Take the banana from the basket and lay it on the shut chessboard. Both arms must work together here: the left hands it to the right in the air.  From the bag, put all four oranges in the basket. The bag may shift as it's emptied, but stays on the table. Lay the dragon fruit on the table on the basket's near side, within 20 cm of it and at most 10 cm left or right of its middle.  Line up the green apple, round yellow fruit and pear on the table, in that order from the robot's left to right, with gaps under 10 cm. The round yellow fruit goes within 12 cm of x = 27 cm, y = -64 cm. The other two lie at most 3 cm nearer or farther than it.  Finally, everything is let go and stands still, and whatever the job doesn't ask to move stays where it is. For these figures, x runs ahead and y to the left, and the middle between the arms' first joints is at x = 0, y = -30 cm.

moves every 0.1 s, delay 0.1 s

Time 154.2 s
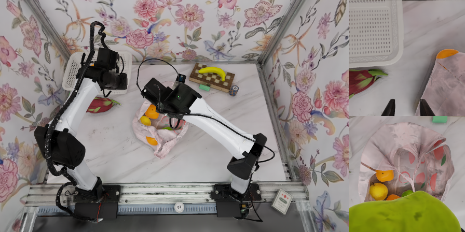C563 R499666351503585552595514471065 L441682388507587550600495495031

R539507502501516496500 L518491463494497502500
R540508501501516495500 L518490463494496502500
R541508500500516495500 L518488464495496502500
R541508500500517495500 L518485465496496502500
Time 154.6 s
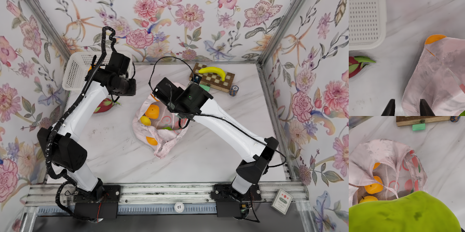C563 R511666352512584554589514457065 L451682379507590544600494495031

R542508500500517495500 L518484466496497502500
R542508499500516495500 L517484466496497502500
R542509499500516494500 L516486467496497502500
R542508499500516494500 L515489466495496503500
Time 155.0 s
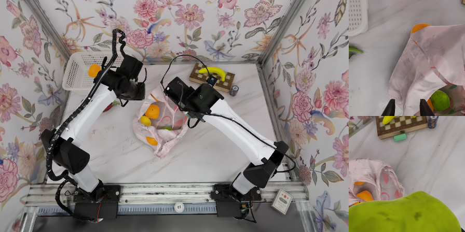C563 R523666352522582553581514444065 L461679372509591541600493494031

R542508499500516494500 L515491467495496504500
R542509498499515494500 L515493468494496504500
R542509498499515494500 L516496469493497504500
R541511498498515494500 L515501470492497505500
